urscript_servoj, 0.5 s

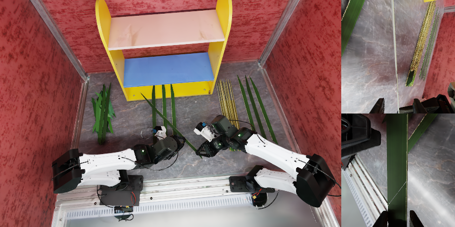R joints 43 67 38 -33 -34 12, 127 -61 102, -9 67 -74, 61 -55 -57, 21. L joints -68 63 30 -5 -18 -98, 166 23 123, 56 -59 -59, 33 -50 80, 30. Camera -150 47 968, 48 3 -88, 1 -100 -2
servoj([0.7519, 1.1643, 0.6573, -0.5734, -0.6000, 0.2041]) # right
rq_move(195) # right
servoj([-1.1932, 1.1009, 0.5264, -0.0872, -0.3125, -1.7052]) # left
rq_move(169) # left

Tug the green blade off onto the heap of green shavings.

servoj([0.7519, 1.1619, 0.6573, -0.5734, -0.5984, 0.2048]) # right
rq_move(255) # right
servoj([-1.1562, 1.2102, 0.5276, 0.0188, -0.2816, -1.7256]) # left
rq_move(168) # left
